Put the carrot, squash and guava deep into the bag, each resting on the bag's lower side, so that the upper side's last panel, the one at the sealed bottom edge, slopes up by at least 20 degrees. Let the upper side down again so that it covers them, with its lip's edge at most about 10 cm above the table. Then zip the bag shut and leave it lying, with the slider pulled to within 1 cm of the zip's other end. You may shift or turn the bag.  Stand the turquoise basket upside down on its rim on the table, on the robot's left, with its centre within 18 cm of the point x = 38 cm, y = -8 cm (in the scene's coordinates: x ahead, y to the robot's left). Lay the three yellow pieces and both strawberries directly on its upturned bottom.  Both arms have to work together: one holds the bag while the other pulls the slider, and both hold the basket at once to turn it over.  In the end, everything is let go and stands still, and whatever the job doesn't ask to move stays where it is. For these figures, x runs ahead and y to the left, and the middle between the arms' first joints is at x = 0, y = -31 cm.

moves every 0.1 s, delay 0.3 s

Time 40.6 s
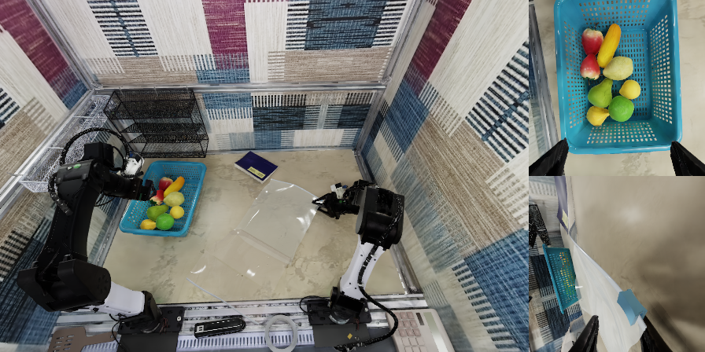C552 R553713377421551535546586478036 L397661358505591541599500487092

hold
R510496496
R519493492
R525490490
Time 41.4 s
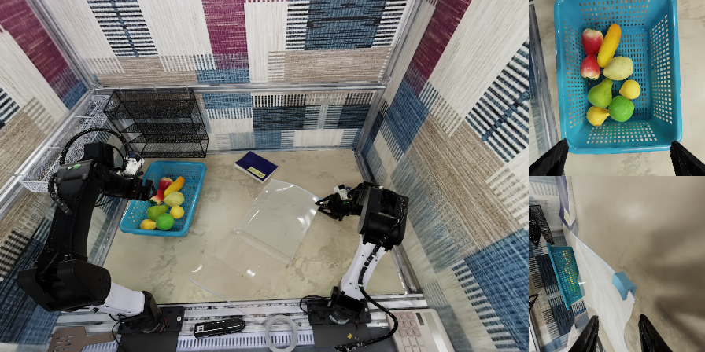C552 R557712375421551534544586476036 L397661358505591541599500487092

R505480496515485480500
R506475497517484477500
R507473498519484475500
R508473498519484475500
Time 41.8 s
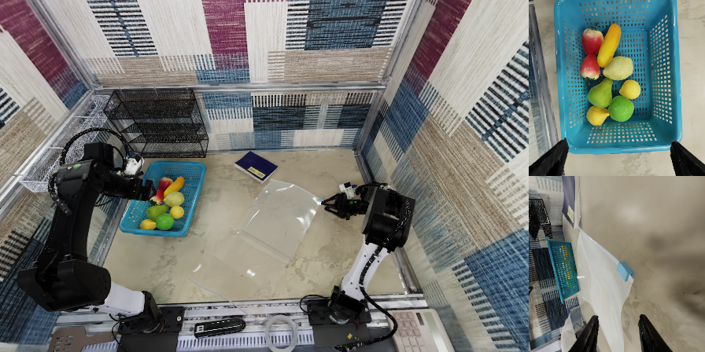C552 R561708373422553533552585487036 L397661358505591541599500487092

R509476498518485475500
R509477498517485474500
R509477498517485474500
R509476499518485474500
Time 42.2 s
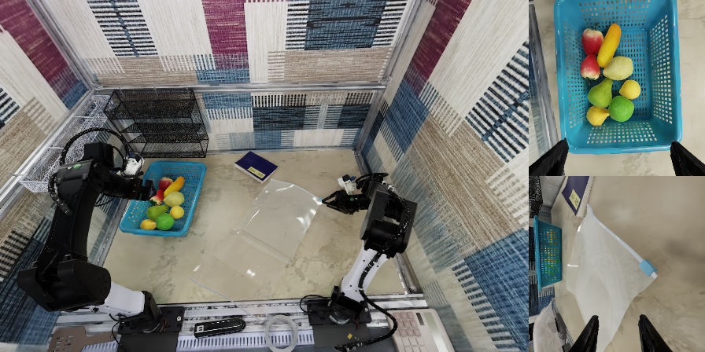C552 R562701373427561532566575509036 L397661358505591541599500487092

R510475499518485474500
R511475499518485474500
R511474500518485474500
R511474500518485474500
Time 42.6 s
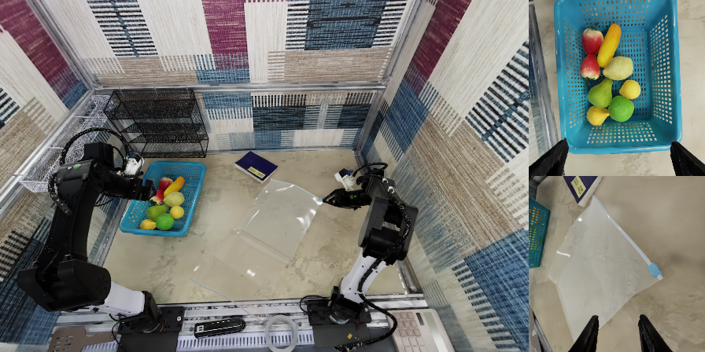C552 R562696372434568532575559529036 L397661358505591541599500487092

R511474500518485474500
R512474500518485474500
R512473500518486474500
R512478501514490479500
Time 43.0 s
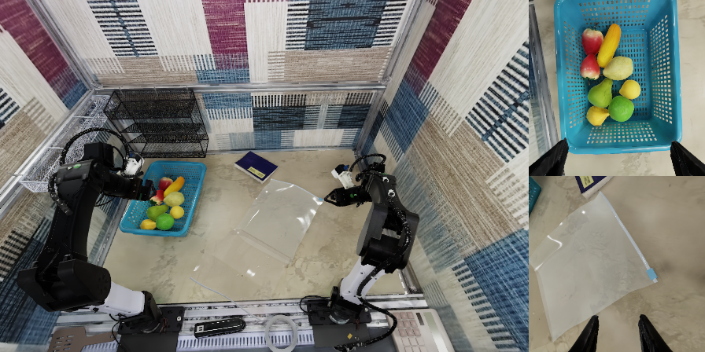C552 R562690371442574534578539548036 L397661358505591541599500487092

R511483502510494485500
R510488502506497489500
R509491502505499491500
R509490503504500492500
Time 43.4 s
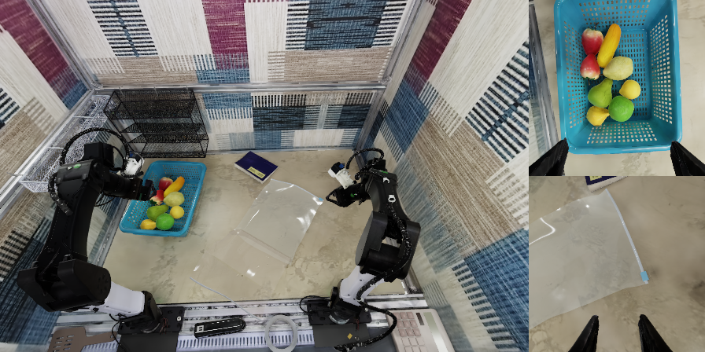C552 R563686371449577537576522561036 L397661358505591541599500487092

R509490503504500493500
R507490503504500494500
R505492502503501496500
R503496500
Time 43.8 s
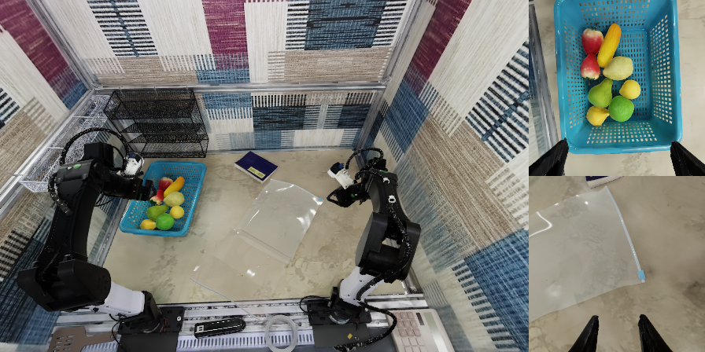C552 R564686371451579537576518563036 L397661358505591541599500487092

hold
hold
hold
hold
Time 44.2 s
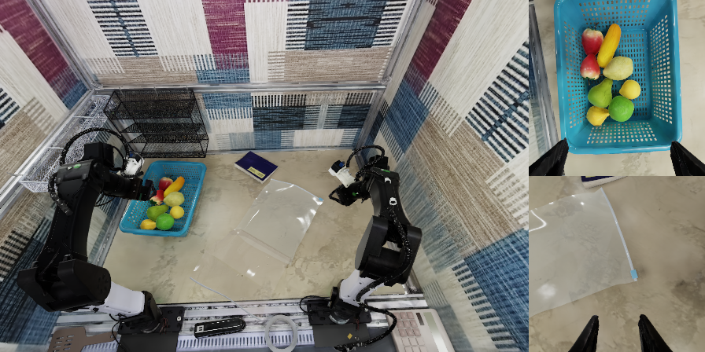C552 R565683371455580540577512563036 L397661358505591541599500487092

R499505501497505506500
R499509502494509511500
R498514502492513516500
R496518501490515520500
R495523500488516523500
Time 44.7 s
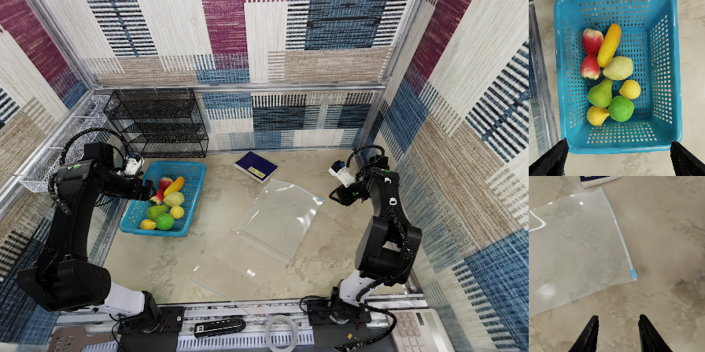C552 R565683371455580540578514561036 L397661358505591541599500487092

R494524500488517524500
R494522501489517524500
R494520501489517524500
R495519503489517524500
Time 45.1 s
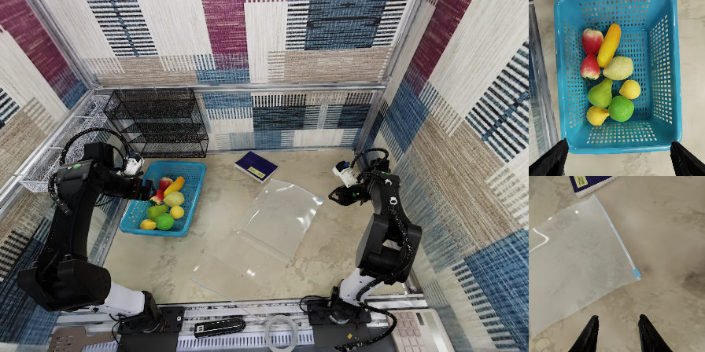C552 R565687372450576541583530547036 L397661358505591541599500487092

R495519503489517524500
R494519502489517525505
R494519502489517525500
R495518502490516525500
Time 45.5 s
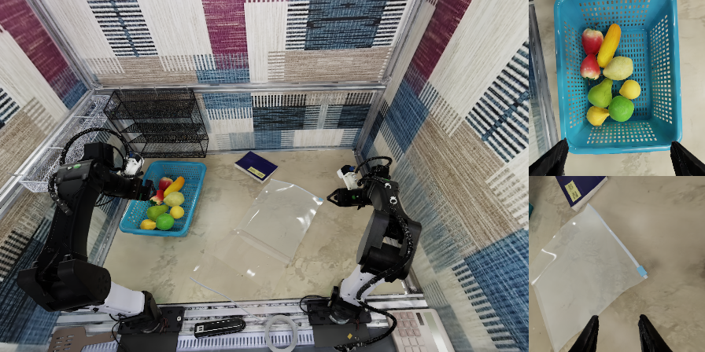C552 R565692372444571542583548528036 L397661358505591541599500487092

R495518502490516524500
R496518502490516524500
R495517502490516524500
R496517503491517524500
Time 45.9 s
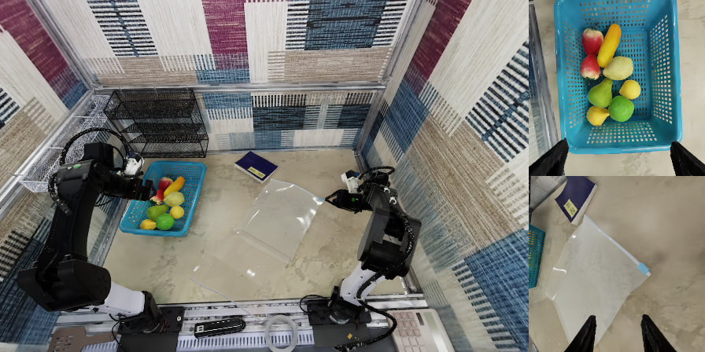C552 R565696372439565545575565508041 L397661358505591541599500487092

R496517503491517524500
R497516503491517524500
R498514504492515523500
R498510503494511519500
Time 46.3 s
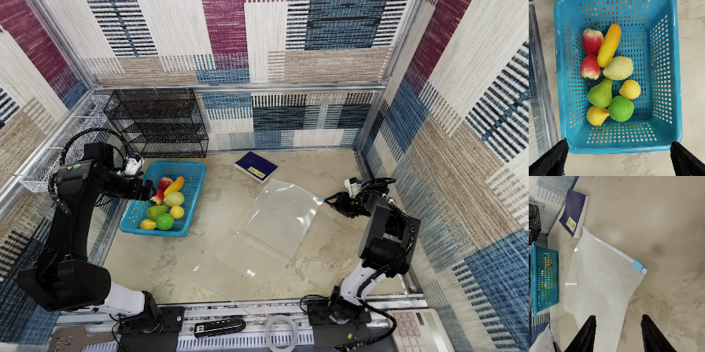C552 R564701372436559549564576491041 L397661358505591541599500487092

R498509503496509515506
R497510502497507513506
R497512500497506513500
R497513500496506513500
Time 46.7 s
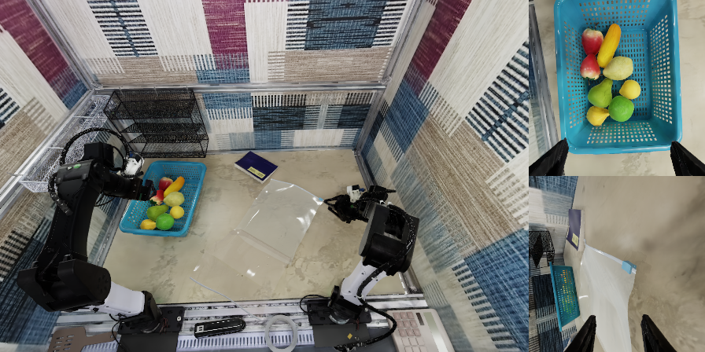C552 R564704373435553555547584475043 L397661358505591541599500487092

R497512499497505511500
R498508499498503508500
R498506498500501506500
R498505498500500505500
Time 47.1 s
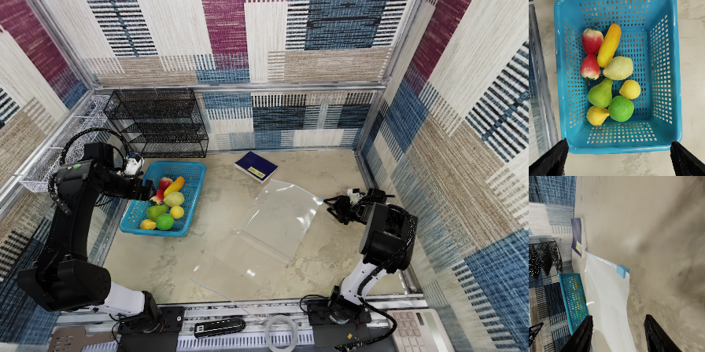C552 R564707373435550557539587469046 L397661358505591541599500487092

R497505497500499505500
R497506496500499505500
R497506496500499505500
R497506496500499504500
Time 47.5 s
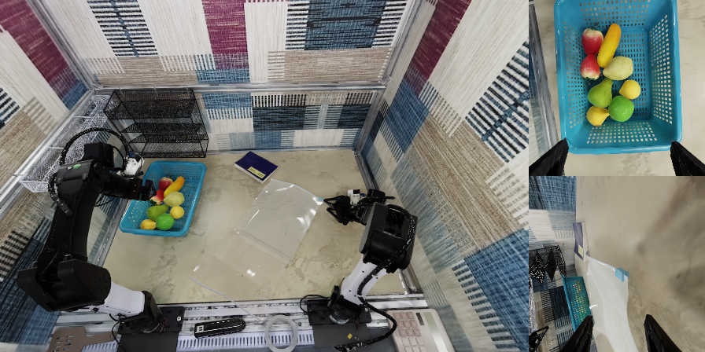C552 R564707374435549559537587467046 L397661358505591541599500487092

R498503497
hold
hold
hold
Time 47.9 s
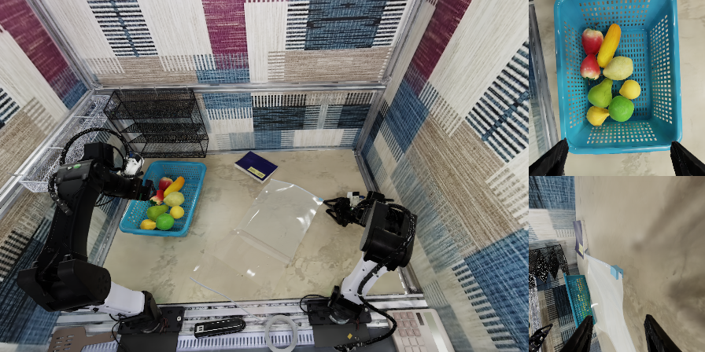C552 R563709373433547558533588467046 L397661358505591541599500487092

hold
hold
R497504502
R494506504
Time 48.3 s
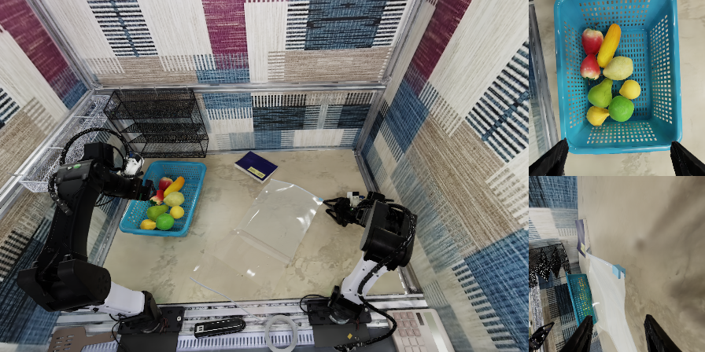C552 R563708373433546558533589468046 L397661358505591541599500487092

R492508507
R491508508
R488507512
R488507513
R489507514499502497500
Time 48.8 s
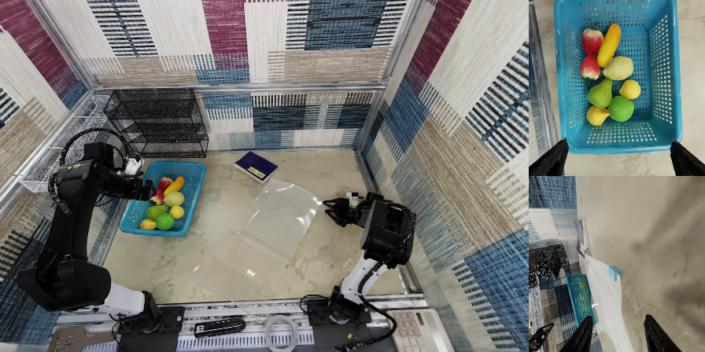C552 R562710374432545558532589468046 L397661358505591541599500487092

R494506511499502497500
R496504510499503497500
R497504510499503497500
R496504511499503497500
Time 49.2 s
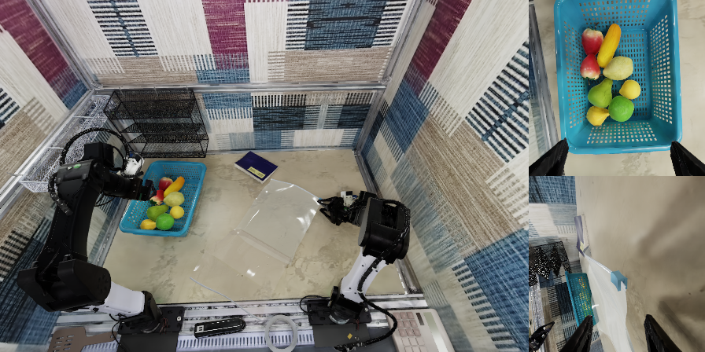C552 R557711376431544557531590469046 L397661358505591541599500487092

R495505511499502497500
R496505511499502497500
R497504511500503496500
R499501510501503496500
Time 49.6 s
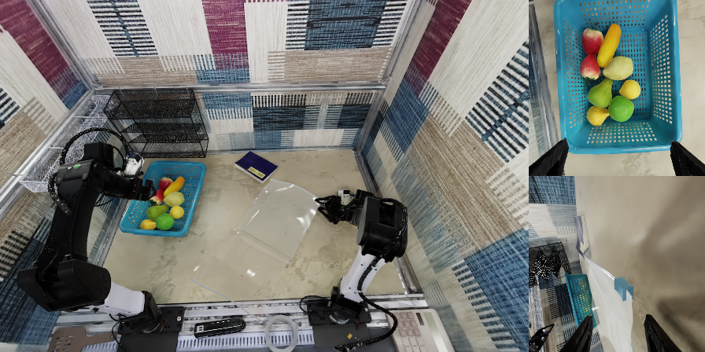C552 R555712378431544557531589468046 L397661358505591541599500487092

R501500509501503496500
R502501507500502497460
R502501506500502497460
R502501506500502497474
